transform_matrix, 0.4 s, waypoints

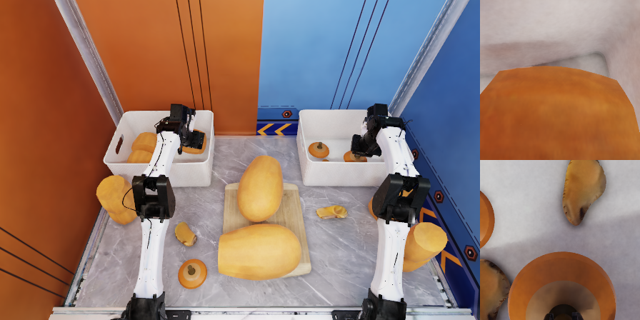R 558 -400 111, 37 -8 -92, -25 -97 -2, 14. L 639 262 100, 60 -11 -79, -21 -98 -2, 82. Camera -129 57 873, 65 1 -76, 0 -100 -1
right matrix: 0.892 -0.254 0.374 0.558 -0.241 -0.967 -0.082 -0.400 0.383 -0.017 -0.924 0.111; gripper: 0.014
left matrix: 0.774 -0.207 0.598 0.639 -0.177 -0.978 -0.108 0.262 0.607 -0.022 -0.794 0.100; gripper: 0.082

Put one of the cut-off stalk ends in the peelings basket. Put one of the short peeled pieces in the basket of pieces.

right matrix: 0.902 -0.263 0.342 0.561 -0.249 -0.965 -0.084 -0.407 0.352 -0.009 -0.936 0.070; gripper: 0.000
left matrix: 0.674 -0.244 0.697 0.671 -0.182 -0.970 -0.163 0.241 0.716 -0.017 -0.698 0.097; gripper: 0.058
